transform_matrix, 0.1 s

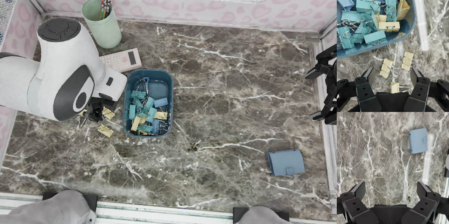R 335 -305 313, 1 1 -100, -100 -2 -1, 85. L 329 205 119, -12 2 -99, -96 24 12, 60. Camera 147 -3 754, 28 2 -96, 8 -100 0
right matrix: 0.017 -1.000 0.008 0.335 -1.000 -0.016 0.011 -0.305 -0.011 -0.009 -1.000 0.313; gripper: 0.085
left matrix: -0.236 -0.964 -0.121 0.329 -0.972 0.235 0.021 0.205 0.008 0.122 -0.992 0.119; gripper: 0.060

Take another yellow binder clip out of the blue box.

left matrix: -0.218 -0.974 -0.059 0.318 -0.976 0.218 0.010 0.171 0.003 0.059 -0.998 0.117
